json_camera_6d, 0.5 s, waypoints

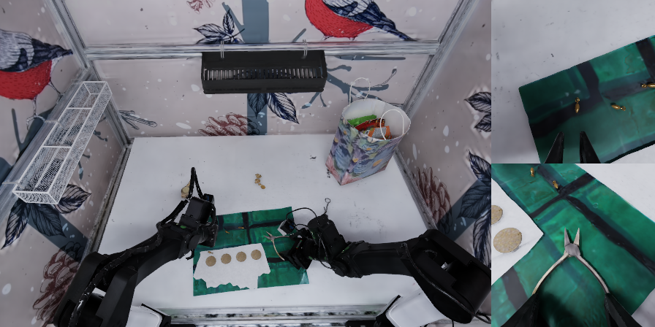R 135 266 905, -59 14 80, 56 -64 53, 64. L -126 218 914, 11 17 98, 97 19 -15, 16. Camera 886, -1 -64 -77
{"right": {"position": [0.135, 0.266, 0.905], "rotation": [-0.582, -0.758, -0.293, 0.563, -0.636, 0.528], "gripper": 0.064}, "left": {"position": [-0.126, 0.218, 0.914], "rotation": [0.210, -0.967, 0.143, 0.971, 0.189, -0.145], "gripper": 0.016}}

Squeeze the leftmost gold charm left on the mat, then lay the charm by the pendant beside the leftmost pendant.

{"right": {"position": [0.136, 0.266, 0.906], "rotation": [-0.583, -0.758, -0.294, 0.563, -0.637, 0.526], "gripper": 0.065}, "left": {"position": [-0.117, 0.209, 0.922], "rotation": [0.250, -0.966, 0.067, 0.950, 0.232, -0.207], "gripper": 0.017}}
